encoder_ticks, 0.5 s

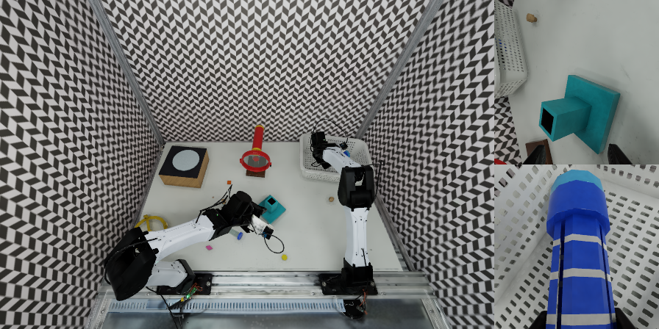R joints 4 137 112 -39 36 66, 561 -359 55, 40 -56 -73, -90 -40 -18, 48. L joints -49 74 39 -6 9 79, 223 12 120, 36 -67 -65, -59 37 -72, 50. Camera -118 68 881, 62 0 -79, 0 -100 0
2098,3603,3325,1604,2455,2801,48,1495,2895,2497,1985,2153,2949,50

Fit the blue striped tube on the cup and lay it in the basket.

2090,3611,3314,1620,2495,2790,5,1495,2895,2497,1985,2153,2949,50
